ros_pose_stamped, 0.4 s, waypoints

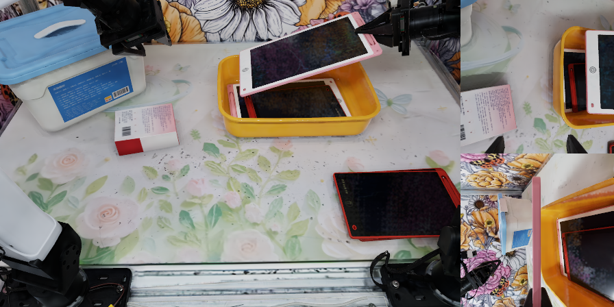R 456 -239 192, 37 86 -35, -7 -35 -94, 5. L 363 176 222, 48 -29 -83, 2 -94 34, 51. Camera -196 42 547, 67 0 -75, -1 -100 -1
right_pose: {position: {x: 0.4557, y: -0.2389, z: 0.1922}, orientation: {x: -0.810, y: 0.134, z: -0.136, w: 0.555}}
right_gripper: {position: 0.0050}
left_pose: {position: {x: 0.3635, y: 0.1763, z: 0.2224}, orientation: {x: 0.954, y: 0.054, z: 0.244, w: 0.164}}
left_gripper: {position: 0.0513}

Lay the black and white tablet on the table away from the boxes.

right_pose: {position: {x: 0.4485, y: -0.2397, z: 0.2225}, orientation: {x: -0.777, y: 0.120, z: -0.136, w: 0.603}}
right_gripper: {position: 0.0000}
left_pose: {position: {x: 0.3533, y: 0.1780, z: 0.2333}, orientation: {x: 0.949, y: 0.052, z: 0.242, w: 0.193}}
left_gripper: {position: 0.0502}
